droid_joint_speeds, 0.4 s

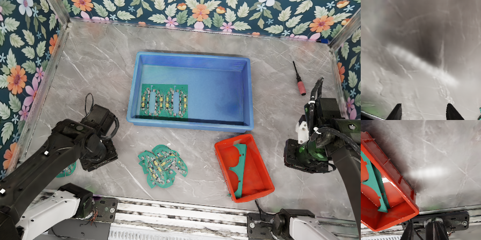R joints 4 67 61 -83 -1 13, 170 -293 153, -1 0 -100, -16 -99 0, 17. L joints -16 65 35 -60 1 -49, 146 263 49, -1 0 -100, 54 -84 -1, 46. Camera -10 16 824, 38 2 -92, 10 -99 2

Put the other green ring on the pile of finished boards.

[0.00, 0.00, 0.00, 0.00, 0.00, 0.00, 0.81, 1.03, 0.02, -0.02, 0.03, 0.02, 1.18, 0.50]
